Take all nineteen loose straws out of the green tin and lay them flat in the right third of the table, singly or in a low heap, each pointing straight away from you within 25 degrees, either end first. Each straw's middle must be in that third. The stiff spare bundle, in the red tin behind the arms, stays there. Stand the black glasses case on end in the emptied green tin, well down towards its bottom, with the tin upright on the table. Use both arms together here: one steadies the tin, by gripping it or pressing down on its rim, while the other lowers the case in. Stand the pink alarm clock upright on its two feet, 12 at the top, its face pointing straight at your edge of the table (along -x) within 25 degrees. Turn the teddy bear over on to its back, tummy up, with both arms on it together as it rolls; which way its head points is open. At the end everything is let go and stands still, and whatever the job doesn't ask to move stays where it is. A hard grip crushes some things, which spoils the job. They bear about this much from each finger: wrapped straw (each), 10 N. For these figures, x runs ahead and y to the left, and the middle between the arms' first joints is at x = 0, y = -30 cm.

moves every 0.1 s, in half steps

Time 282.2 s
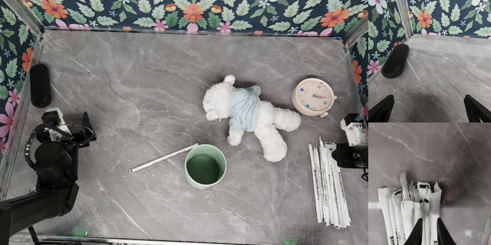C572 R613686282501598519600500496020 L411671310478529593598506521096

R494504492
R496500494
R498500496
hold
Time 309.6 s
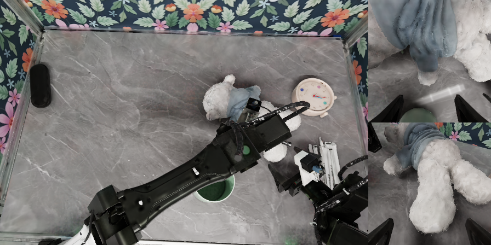C572 R569680280452538579584495553094 L534668291517592536592498462071

L488516505500496508500
L490512502500498506500
L492504500
L494498500
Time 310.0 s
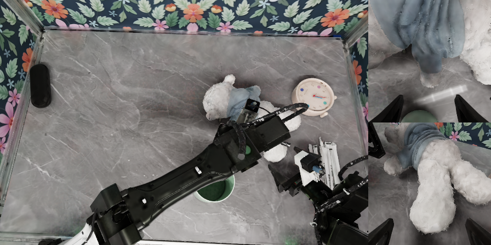C572 R569680280452539579584496553094 L533670291514592536593500463071

L496498500
hold
R502498502
R502498502
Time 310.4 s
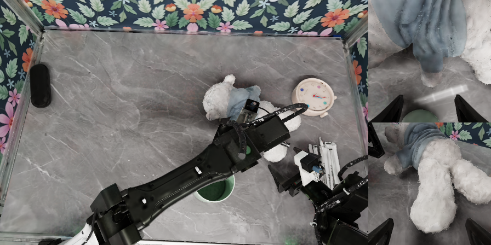C572 R569680280452539579584496553094 L533670291513592536593501463071

R502498504
hold
hold
hold
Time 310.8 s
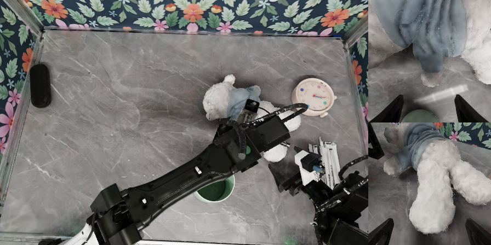C572 R569680280452539579584496553094 L533670291513592536593501463071

hold
R498506508 L502506506
R495510516 L506516510
R490516535 L513534519
R486518551 L521552527502500498500
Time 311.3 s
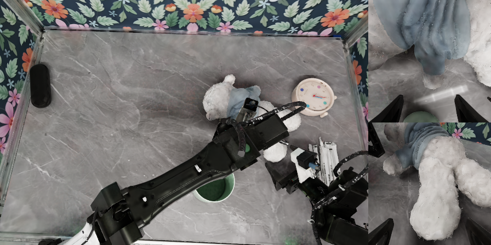C572 R567682282450540577583498555094 L533672292513592536593501464071

R485516561506504498500 L526568531
R485514565508506498500 L524574531
R487508559508508498500 L523564529
R489504553508508498500 L521556527
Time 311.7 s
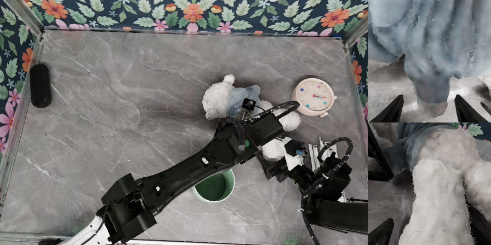C572 R562686290449540576583498556094 L534682297512592536594502465071

R496500540508508498500 L519542521
R501502528506508498500 L519530515
R505502516504508498495 L516518509502504496495
R504502508502506498495 L514508505502504496495
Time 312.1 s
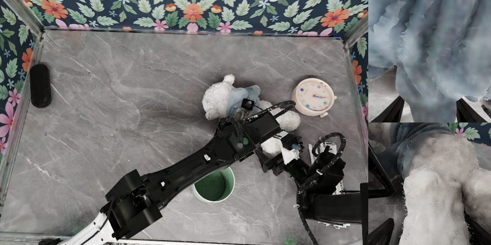C572 R561686295451539578584496554092 L535686298512592537594501465068

R504502504502504500492 L514506503502504498492
R504502502502504500492 L512506503502504498492
R504504502502502500492 L510506502500504498492
R504504502500502498494 L508508502500504500493
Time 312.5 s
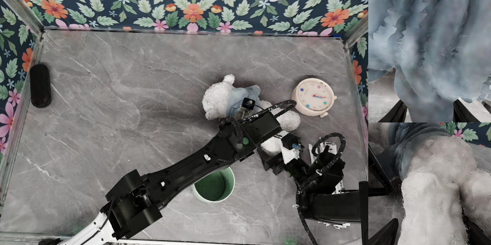C572 R561686295452538579584496554081 L536686299513592537594501465057

R504504500 L508508500500504500495
L506508500
L504504498
hold
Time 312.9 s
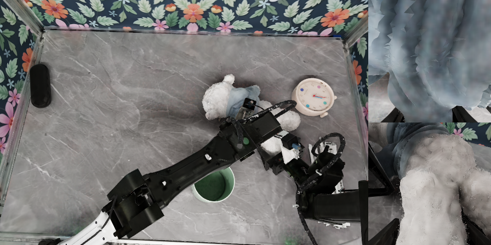C572 R562687295452538579585496553079 L536687299513592537593501464053

hold
R500500498500500500495 L502500498500500498495
R500500498500500500495 L502500498500500498495
R500500498500500500492 L502500498498500498492
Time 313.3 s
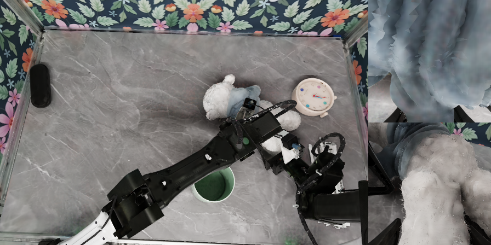C572 R562687295453539579585496553074 L537687299514592538593501464048

R500500498500500500492 L500502496498500500492
R500500498500500500492 L500502496498500500492
R498500498500500500492 L500502496498500500492
R498500498500500500492 L500502496498500500492
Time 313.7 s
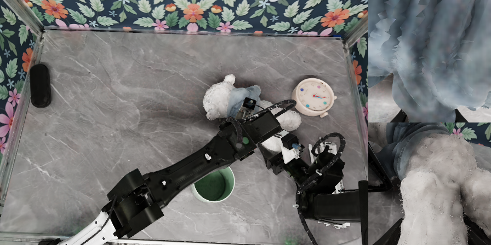C572 R562687295453539579585495553065 L537687300514592538593501464039

R498500498500500500492 L500502496498500500492
R500500498500500500492 L500502496500500500492
R498500498500498500495 L500500498500500500495
R498500498500498500495 L498500498500500500495
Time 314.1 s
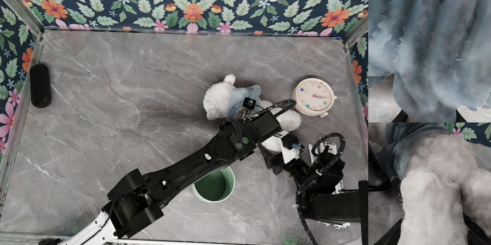C572 R562687295453539579585495553065 L537687300514592538593501464038

R498500498500498500506 L498500500500500500506
hold
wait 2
R484496505494498504500 L484494505496500502500
R469490512486498507500 L471488513494500504500
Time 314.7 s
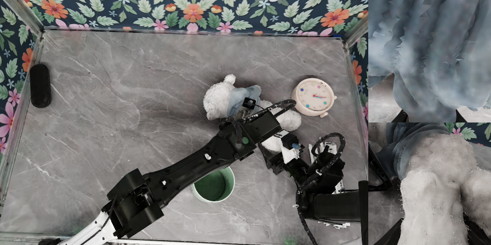C572 R562687295453540579585495552065 L536687300514592537593501464038

R441478525477498511500 L443474525490500506500
R416466534469498516500 L420460536488500507500
R402458535465498520500 L406450537486502507500
R399450531463500524500 L404440535490504508500
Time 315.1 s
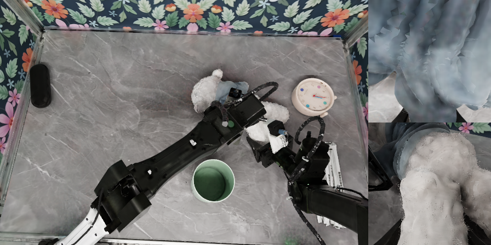C572 R551683300452549573585504553065 L525683305511595530594499467037

R399444527461500524500 L405432531492506508500
R399440521459502526500 L405428527494508508500
R397438513457502526500 L403426521494508506500
R396436507455502526500 L401424515494510506500
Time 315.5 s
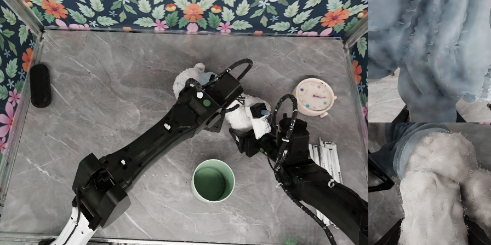C572 R536677304448558563584520551065 L511675309509597525595499469037

R396434499455504524500 L402422509494510504500
R396432493453504524500 L402422505494512504500
R397432485451504522500 L402424497494512502500
R397430481449504525500 L404424493496512502500
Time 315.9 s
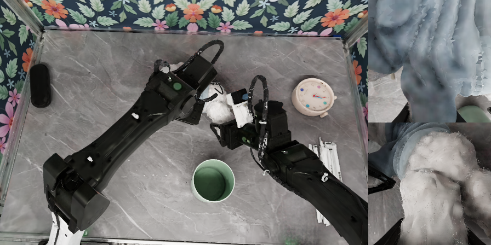C572 R521668303444566550582537544065 L496667310509598519595498468037

R397432475447504525500 L403426487498510500500
R396436471445504525500 L403430485500510500500
R396438465443506525500 L405432479500510498500
R398438461441506525500 L407432475500510496500
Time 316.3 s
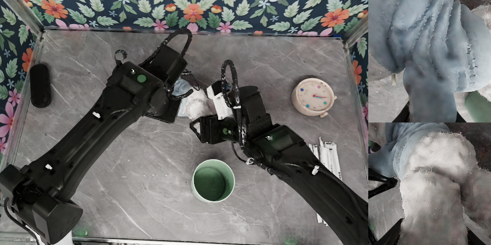C572 R506660299439572533579553531065 L482659308510598516594496467036

R398438455437508523500 L409436472502508494500
R399440451435508523500 L408438468504508494500
R403444449431510523500 L414444466506508492500
R409448446429512524500 L418450466509508490500
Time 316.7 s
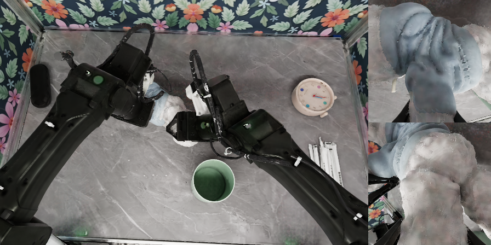C572 R490653292433573513575566511065 L467653303513598515594493466036

R415454448427512524500 L428458470511508487500
R422458452427514524500 L435464473515508487500
R430464459427516524500 L443470479517508485500
R436470461427516524500 L449476484521508485500
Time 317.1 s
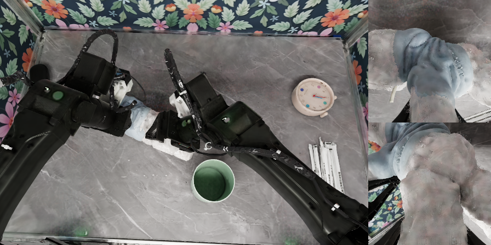C572 R478649284427568494568571485065 L457652298518597518593489465036

R442472469427516524500 L457480490523508483500
R447472475425516524500 L464484496527506483500
R455470482423516526500 L472482505529504481500
R459466488425516528500 L479478513533502480500
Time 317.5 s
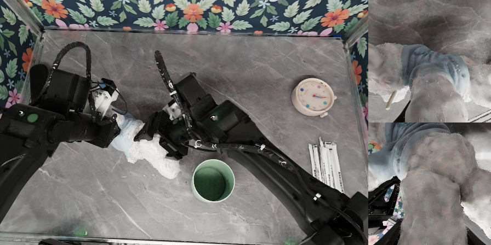C572 R472648281420557480559567455065 L450653294526593525592484463034

R468468496427514530500 L491478526537500480506
R474474499427514530500 L500484532539500480500
R480480499445506525500 L503484528531502484506
R482480495463500520500 L503480526522502491506
